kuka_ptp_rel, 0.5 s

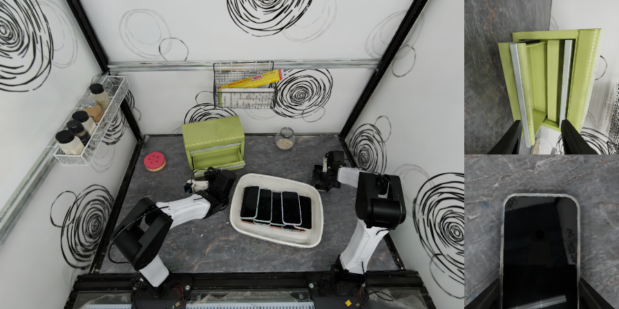R joints -9 111 64 -14 2 4, 435 -377 14, 46 -11 -88, -22 -98 1, 77. L joints -39 94 49 8 -47 -117, 394 141 138, 88 22 -41, 41 7 91, 40. Camera -126 64 887, 64 -1 -77, -2 -100 0

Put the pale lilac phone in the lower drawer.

R: PTP_REL {A1 0.12, A2 -1.79, A3 1.62, A4 -3.27, A5 0.13, A6 -0.06}
R: GRIP(89.2)
L: GRIP(40.0)
